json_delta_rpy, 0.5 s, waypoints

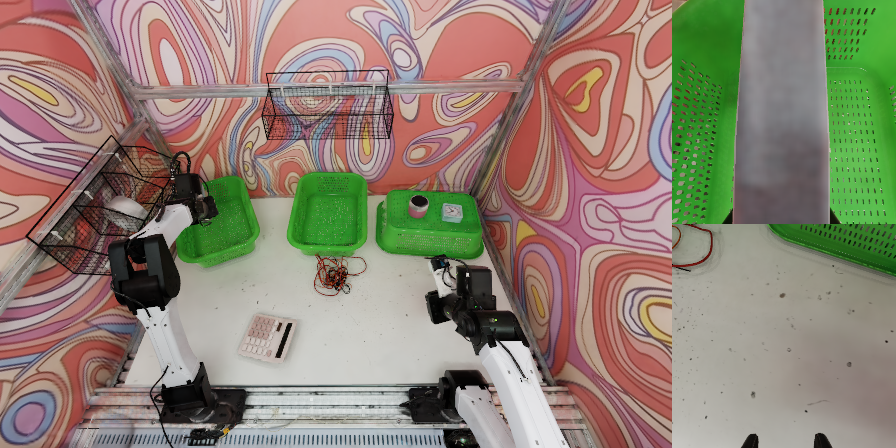R 221 -281 148, 62 16 -77, 25 -97 1, 27. L 558 428 136, 64 29 -71, 41 -91 -1, 34. Camera -122 -52 853, 65 3 -76, 0 -100 -3

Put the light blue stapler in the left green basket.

{"right": {"position": {"x": 0.0, "y": 0.0, "z": -0.2}, "grip": 0.28}, "left": {"position": {"x": 19.9, "y": 25.4, "z": -95.4}, "rotation": {"roll": -1.0, "pitch": 1.2, "yaw": -1.2}, "grip": 0.00}}
